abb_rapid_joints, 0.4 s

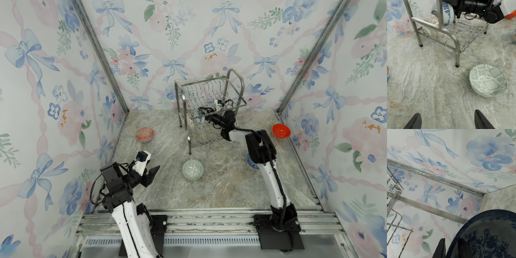R joints 22 147 103 56 -36 78, 580 36 188, 52 84 16, 34 -4 -94, 14. L joints 33 30 33 -49 56 42, 203 265 211, 76 -50 -41, -55 -83 0, 55. Camera -125 87 877, 63 -1 -78, -1 -100 1
T_ROB_R: MoveAbsJ [22.4,146.8,102.6,56.5,-35.6,78.4], vmax, fine, tool0;
T_ROB_R: g_MoveTo 14.0;
T_ROB_L: MoveAbsJ [33.1,30.4,32.6,-48.6,56.5,41.5], vmax, fine, tool0;
T_ROB_L: g_MoveTo 55.1;

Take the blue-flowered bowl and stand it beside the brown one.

T_ROB_R: MoveAbsJ [22.9,149.3,107.7,47.3,-35.1,81.5], vmax, fine, tool0;
T_ROB_R: g_MoveTo 0.0;
T_ROB_L: g_MoveTo 55.8;
